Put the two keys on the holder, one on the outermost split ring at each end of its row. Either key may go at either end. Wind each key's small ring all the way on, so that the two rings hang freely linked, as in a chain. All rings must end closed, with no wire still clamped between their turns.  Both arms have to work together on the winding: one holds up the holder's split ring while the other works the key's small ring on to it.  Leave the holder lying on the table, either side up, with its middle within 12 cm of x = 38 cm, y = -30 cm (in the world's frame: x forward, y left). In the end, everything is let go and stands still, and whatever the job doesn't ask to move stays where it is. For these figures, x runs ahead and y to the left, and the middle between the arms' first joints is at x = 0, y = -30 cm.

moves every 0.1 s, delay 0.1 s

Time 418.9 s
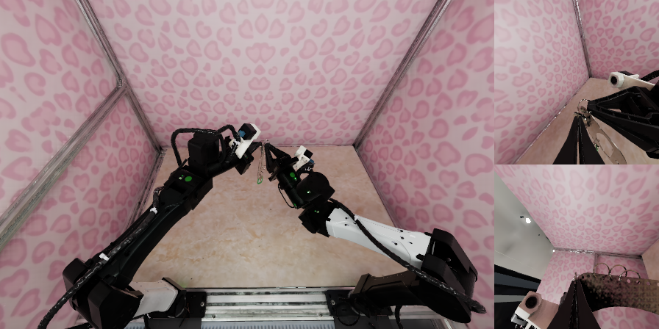C550 R513599359454471584478595521002 L507601361577512563559525423002

R502497500494496515499 L506489498511511479500
R501497499494496514499 L505489497511511480500
R501498499496497511499 L505489497508509485500
R501499500497498508499 L505491498505507490500
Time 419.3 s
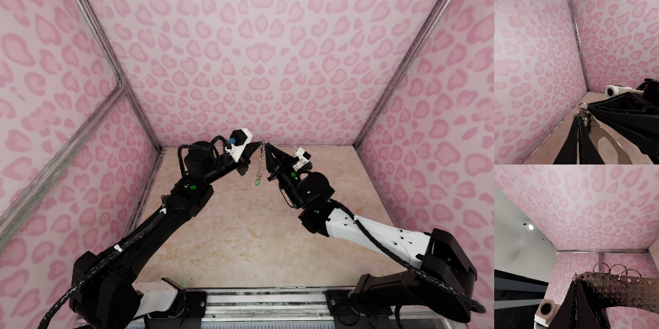C550 R513599359454470583467593516002 L507599360581491557558523422002

R501499501498499506499 L505495500502505495500
R501502501498500504499 L505499501501504497500
R501504502498500502499 L504502502500504499500
R500505502497500502499 L504504503499503499500
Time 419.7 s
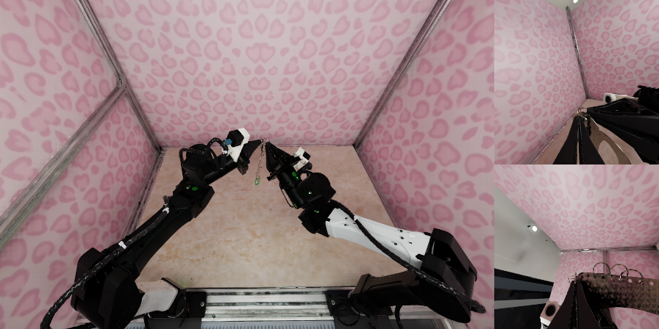C550 R514597359454467583463592516002 L508597360582486555557523421002

R500506502 L503505503498502500500
R500505502 L503505502
R499505501 L502504501
R499504501 L502503500
